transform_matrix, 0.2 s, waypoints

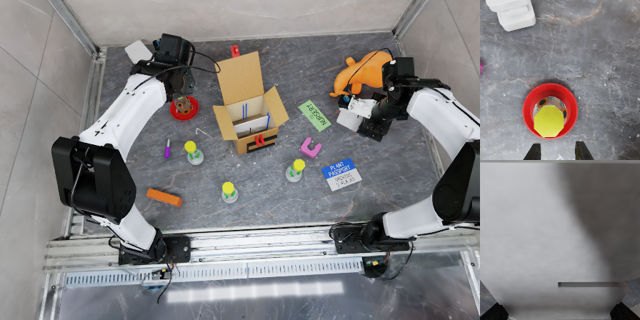R 333 -341 90, 22 -8 -97, 85 -47 23, 81. L 447 219 157, 52 12 -85, 31 -95 6, 25. Camera -21 53 804, 34 0 -94, -5 -100 -2
right matrix: 0.471 0.855 0.217 0.333 0.881 -0.465 -0.082 -0.341 0.031 0.230 -0.973 0.090; gripper: 0.081
left matrix: 0.795 0.311 0.521 0.447 0.292 -0.949 0.121 0.219 0.532 0.056 -0.845 0.157; gripper: 0.025

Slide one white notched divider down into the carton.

right matrix: 0.090 0.855 0.510 0.326 0.986 -0.148 0.075 -0.270 0.140 0.497 -0.857 0.140; gripper: 0.039
left matrix: 0.896 0.135 0.422 0.405 0.166 -0.985 -0.038 0.172 0.411 0.105 -0.906 0.187; gripper: 0.024
